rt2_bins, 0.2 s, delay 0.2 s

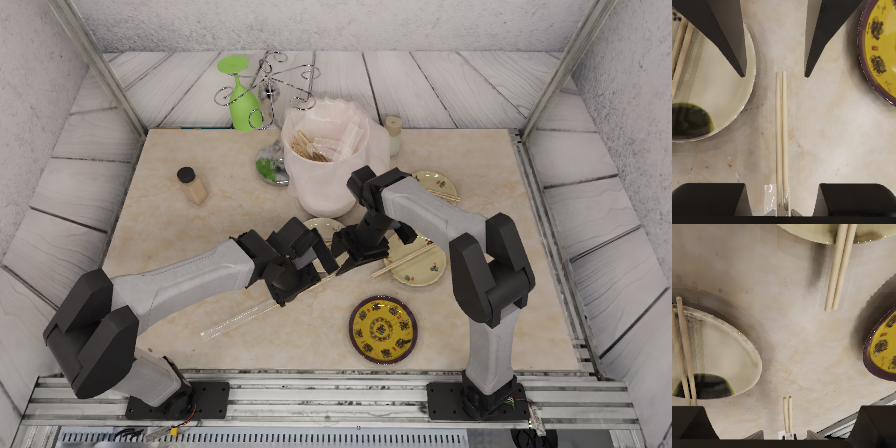R 265 -15 92, -22 35 -91, -88 -47 4, 36. L 204 90 61, 14 -27 -95, -88 -47 1, 11. Camera -82 -18 866, 51 0 -86, 0 -100 0

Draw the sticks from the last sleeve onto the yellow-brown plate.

0 128 128 128 128 128 128 132 128 128 128 128 129 128 234
